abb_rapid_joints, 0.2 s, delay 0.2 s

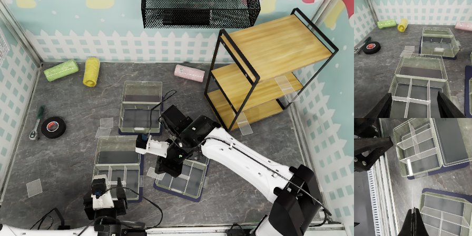R joints 45 101 83 -59 -32 -25, 196 19 153, -24 51 -82, 91 -18 -38, 1. L joints -90 74 38 -71 -67 -107, 157 172 142, 92 14 -37, 14 -99 -3, 63. Camera -5 -3 863, 47 -5 -88, -2 -100 4
T_ROB_R: MoveAbsJ [44.6,100.6,82.6,-58.7,-32.4,-24.8], vmax, fine, tool0;
T_ROB_R: g_MoveTo 0.7;
T_ROB_L: MoveAbsJ [-90.2,74.2,37.7,-70.9,-66.6,-107.0], vmax, fine, tool0;
T_ROB_L: g_MoveTo 63.3;

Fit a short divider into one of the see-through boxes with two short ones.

T_ROB_R: MoveAbsJ [48.1,95.4,75.0,-49.7,-14.6,-20.7], vmax, fine, tool0;
T_ROB_R: g_MoveTo 0.0;
T_ROB_L: MoveAbsJ [-79.6,68.4,33.2,-74.0,-62.7,-114.0], vmax, fine, tool0;
T_ROB_L: g_MoveTo 63.6;
